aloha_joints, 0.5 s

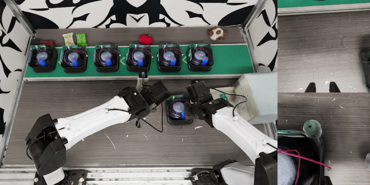R joints 21 78 41 -34 8 16, 267 -230 57, 35 -2 -94, 4 -100 3, 3. L joints -57 109 88 -51 -23 -50, 285 -20 128, 48 -2 -88, -6 -100 -1, 17. Camera -17 -20 881, 41 2 -91, -1 -100 -2
[-1.002, 1.902, 1.539, -0.892, -0.407, -0.874, 0.19, 0.360, 1.359, 0.715, -0.591, 0.137, 0.281, 0.03]

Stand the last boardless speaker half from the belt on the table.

[-1.002, 1.902, 1.539, -0.892, -0.407, -0.874, 0.20, 0.399, 1.350, 0.657, -0.422, 0.189, 0.344, 0.00]
